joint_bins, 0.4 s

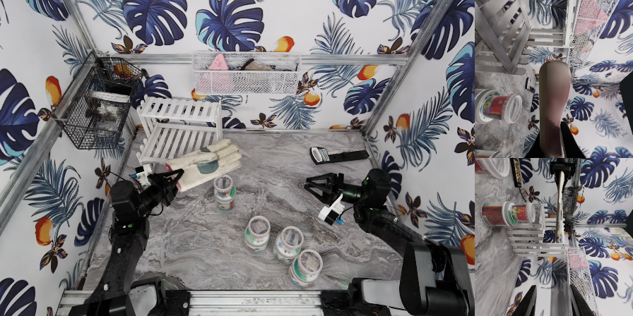R joints -5 77 32 38 -78 -96, 300 -167 234, 30 95 -3, 3 2 100, 36. L joints 11 58 28 24 50 -87, 322 238 254, 78 -62 -8, 8 -3 100, 10. Camera -118 61 892, 62 0 -78, 0 -100 0

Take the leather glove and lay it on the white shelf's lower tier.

128 129 129 128 127 128 97 136 119 107 150 80 123 0
